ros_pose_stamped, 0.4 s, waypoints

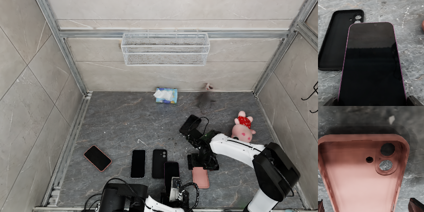R 213 -129 31, -10 -1 -100, 0 -100 1, 86. L 112 11 51, 84 4 -54, 2 -100 -5, 71. Camera -108 68 899, 63 1 -77, 1 -100 0
right_pose: {position: {x: 0.2129, y: -0.1286, z: 0.0311}, orientation: {x: 0.999, y: -0.001, z: -0.048, w: 0.005}}
right_gripper: {position: 0.0856}
left_pose: {position: {x: 0.1118, y: 0.0107, z: 0.0508}, orientation: {x: -0.878, y: 0.002, z: -0.477, w: 0.025}}
left_gripper: {position: 0.0708}

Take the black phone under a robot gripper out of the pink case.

right_pose: {position: {x: 0.2631, y: -0.1480, z: 0.0611}, orientation: {x: 0.996, y: -0.072, z: -0.047, w: 0.000}}
right_gripper: {position: 0.0912}
left_pose: {position: {x: 0.1382, y: -0.0270, z: 0.0328}, orientation: {x: -0.867, y: 0.004, z: -0.499, w: 0.002}}
left_gripper: {position: 0.0570}
